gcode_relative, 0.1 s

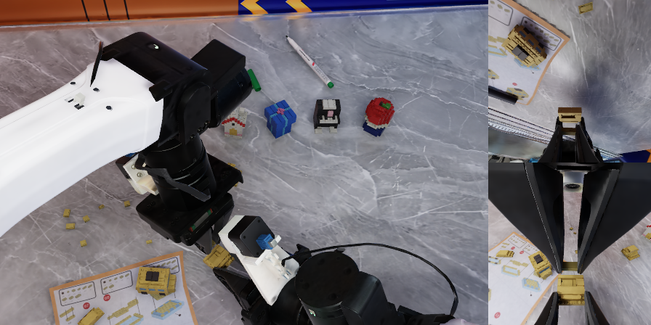R 238 18 86, 58 70 -42, 77 -64 0, 26. L 261 46 114, -20 -20 -96, 75 -66 -2, 14. Camera -13 17 703, 54 -2 -84, -1 -100 2

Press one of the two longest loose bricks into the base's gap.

T1 G91 G1 X0.0 Y0.0 Z0.0 A0.0 B0.0 C0.0 S0.0
T2 G91 G1 X-1.5 Y-0.9 Z-1.9 A-0.4 B0.3 C0.4 S8.7
